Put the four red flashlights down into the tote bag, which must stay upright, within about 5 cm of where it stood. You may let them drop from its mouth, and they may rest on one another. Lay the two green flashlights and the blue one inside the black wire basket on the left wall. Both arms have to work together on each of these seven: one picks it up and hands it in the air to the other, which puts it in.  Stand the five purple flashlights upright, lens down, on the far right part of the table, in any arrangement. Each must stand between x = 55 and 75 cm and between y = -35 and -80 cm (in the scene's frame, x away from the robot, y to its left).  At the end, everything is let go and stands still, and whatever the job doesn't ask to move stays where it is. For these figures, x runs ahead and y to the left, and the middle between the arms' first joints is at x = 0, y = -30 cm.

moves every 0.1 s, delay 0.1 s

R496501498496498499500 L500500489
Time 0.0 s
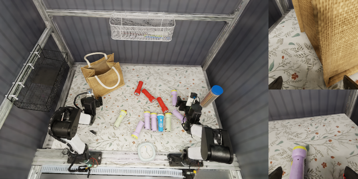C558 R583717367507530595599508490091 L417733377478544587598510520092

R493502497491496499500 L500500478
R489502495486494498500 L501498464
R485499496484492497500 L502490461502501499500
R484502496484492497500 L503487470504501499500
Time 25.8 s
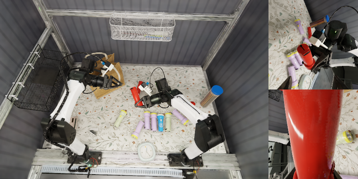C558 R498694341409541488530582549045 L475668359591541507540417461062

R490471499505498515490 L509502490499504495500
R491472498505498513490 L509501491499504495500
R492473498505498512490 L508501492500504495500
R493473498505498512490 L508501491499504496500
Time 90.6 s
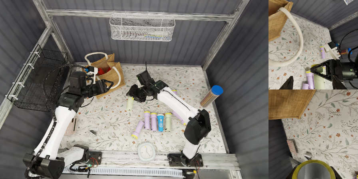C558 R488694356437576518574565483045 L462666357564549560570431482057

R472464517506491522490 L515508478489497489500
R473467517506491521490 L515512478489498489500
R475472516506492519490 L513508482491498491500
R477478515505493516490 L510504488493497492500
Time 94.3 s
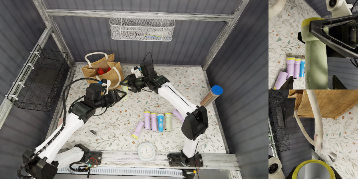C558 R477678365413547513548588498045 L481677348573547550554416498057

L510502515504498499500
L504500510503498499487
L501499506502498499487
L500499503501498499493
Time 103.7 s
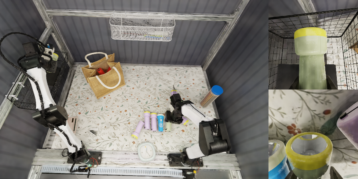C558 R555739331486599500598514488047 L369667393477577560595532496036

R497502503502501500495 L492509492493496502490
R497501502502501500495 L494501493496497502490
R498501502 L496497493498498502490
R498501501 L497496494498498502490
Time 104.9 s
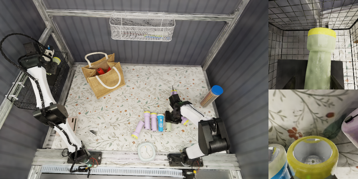C558 R554741332487599501598513487034 L367669392473579555594534498051

R501496500 L504495500502501499500
R501492500 L507484501506503499500
R502487500 L512469501511504500500
R502481500 L517455501515505500500
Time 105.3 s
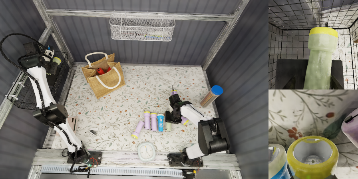C558 R555741331487599501598513487034 L367669392474580555594533497051

R502479502 L519449501517506500500
R503467504 L527441497518506498500
R505458502 L535439494519506496500
R504449501501499501490 L544450487514505490500
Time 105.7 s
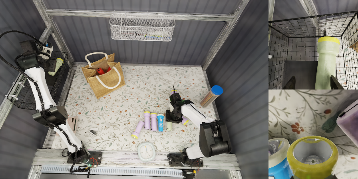C558 R555735332487599501598513487034 L370660392476574563594533497051

R504447500500499502490 L551464480509504485500
R504453497 L552475480506504484500
R494459496497498505490 L553485478503503482507
R484463496497498508490 L554490476501503480507
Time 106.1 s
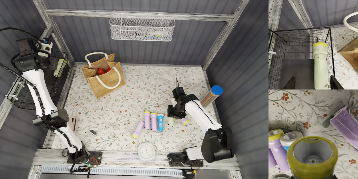C558 R555721334486599504598514487034 L380651387485571569597524497052

R477464499497498511490 L554493476500502479500
R468467502498498514490 L553496475500502479505
R460471504497498516490 L553500475499502479500
R455476505496498517490 L553500475500502479500
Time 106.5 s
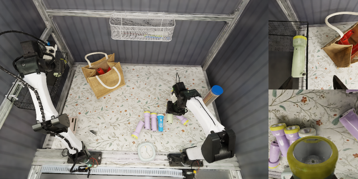C558 R549711336478597505597522489034 L393651380498574567600507496060

R466483504496499513490 L541496482501501484500
R465482505497499514490 L540497483501501484500
R463479507498499515490 L541498483502501483500
R455475510498498517490 L547503479501502481500
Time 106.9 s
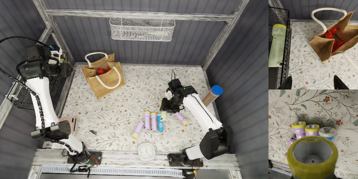C558 R539707338467594502594533491034 L404653374509576564600492496061

R463479509499499515490 L539497484503502485500
R463479509499499516490 L539494486504501485500
R461478510499499517490 L540496486503501484500
R453474514500498519490 L546502483502502481500
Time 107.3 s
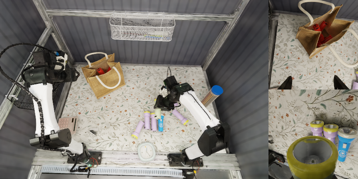C558 R529702339457590500590543491034 L414656367519576562598479496061

R460477514501499516490 L537498486502501485500
R460476513501499517490 L537496486503501484500
R458475513500499517490 L540496486503501483500
R452472516501498519490 L545502481502502481500
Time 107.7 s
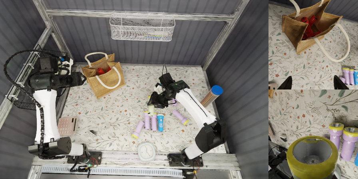C558 R518698342446584499584554492034 L424660362529575560594466497061

R460475514501498517490 L537498485502501484500
R460474514501498518490 L537496486503501484500
R458472514501498518490 L538497486503501483500
R451469516502497520490 L544502481501501481500
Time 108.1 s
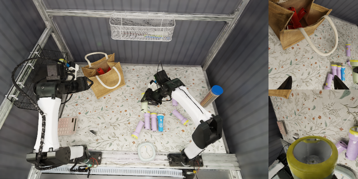C558 R508693346437577499577563492034 L434663356539571558589454497061

R459473513502497518490 L535498485502501484500
R460472514502497518490 L535495486502500484500
R459471515502498519490 L537497487502500483500
R452467517502497521490 L543502482500501481500
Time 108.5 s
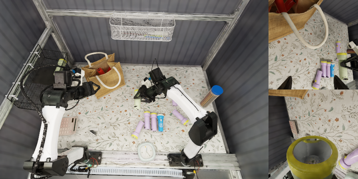C558 R497689349428569498569572493034 L444666351548567556582442498061

R460471513502497518490 L534498486501501483500
R463471513503497518490 L534496487502500483500
R467471512503497517490 L535496487502500482500
R467471512503497516490 L537499484501501482500
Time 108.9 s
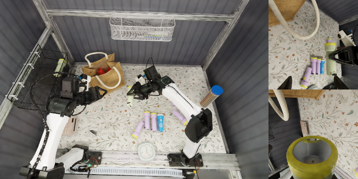C558 R487685352420560497560580493034 L454669345558562554573432500061

R469472512504497515490 L531496487501500484500
R478476509504497512490 L520491495503498488500
R486480507504497510490 L517492497503498490500
R490482506504497508490 L514493496503498491500
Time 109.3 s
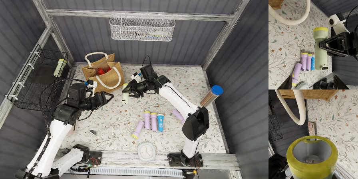C558 R481682354416554497554584494034 L463671340565555552564423501061

R492484505504497508490 L515496494502499491500
R492484505504497507490 L513495494502499492500
R493485505504497507490 L512494495502500493500
R494488505503498506490 L511494496503500493500
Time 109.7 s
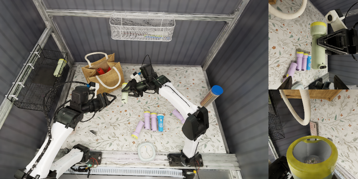C558 R480680355414552497552585495034 L466672339568552552560420502061

R496492503502499504490 L511495495503500494500
R498496502 L511496494502500494500
L509494495503500494500
L506494497503499495500
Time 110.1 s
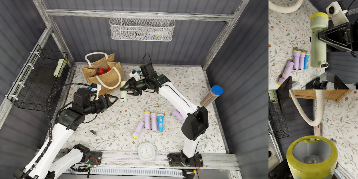C558 R478678355412548497548588498034 L469673337570550551557418502061

L504494498503500496500
L503493498503500497500
L503493498503500497500
L503494498503500497500
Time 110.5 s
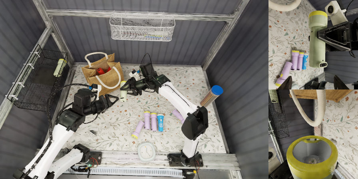C558 R478678356412548497548588498034 L470672337571549552555417503062

L502495498502501498500
L502497499
hold
hold
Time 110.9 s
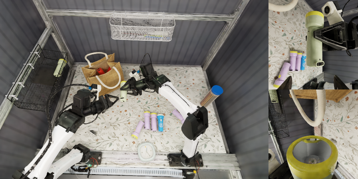C558 R478678356412548497548588498034 L470671337571546553554416501062

hold
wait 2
L506504505
L513508510500500500500
L521513518501499500500
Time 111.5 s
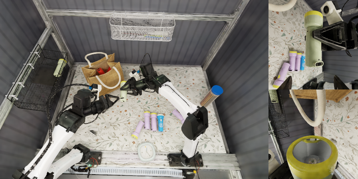C558 R478678356412548497548588498034 L471671337572546552554416500062

L525517523
L523515524502497500500
L519510524503496499500
L513505519503496499500
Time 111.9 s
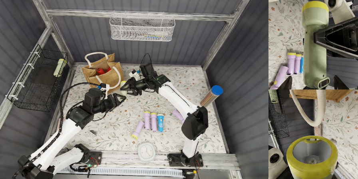C558 R478678356412548497548588498034 L480677342572548550555416500062

L509502515503497499500
L505501510502498499483
L502501507501498499483
L500501504501498500490
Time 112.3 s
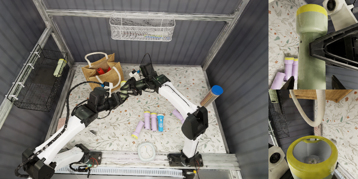C558 R478678356412548497548588498034 L483678345572545552554416499050

L499503503
L499504502
L499504502
L499503501499500500460
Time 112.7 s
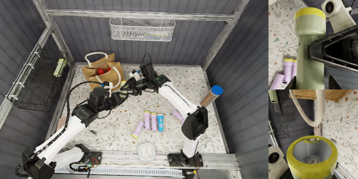C558 R478678356412548497548588497034 L483678346572545554553415499045

L500502501499500500460
L500501501500500500462
L500501501500500500462
L500501500500500500462
R500500500500500500522
R500500500500500500522
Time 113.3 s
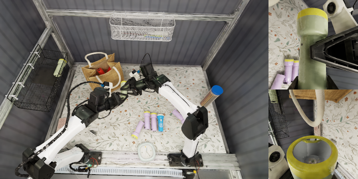C558 R478678356412548497548588497035 L483678346571545554554416500038

R500500500500500500520
L500497500
L500495500
L500495500
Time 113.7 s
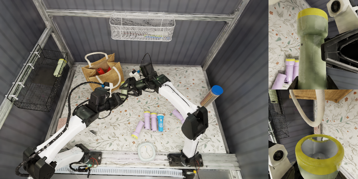C558 R478678356412548497548588497055 L483680346571546553554416501038

R510497500 L497493499
R520494500500500499500 L495492497
R533497496501499495500 L486487494501500502490
R544498492501499493500 L477483491501501505490
R537494489502498494500 L478482492501501505490
R535500483503498492500 L473476494502502508490
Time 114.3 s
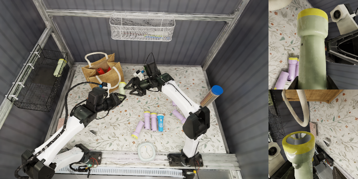C558 R486679357415552497552585495055 L479679346569549554556417503038

R534511480503498489500 L469477493501503511490
R537520480502499486500 L463478493500503514490
R541527481502500483500 L461481493500504516490
R541529481502500482500 L461486492498505518490
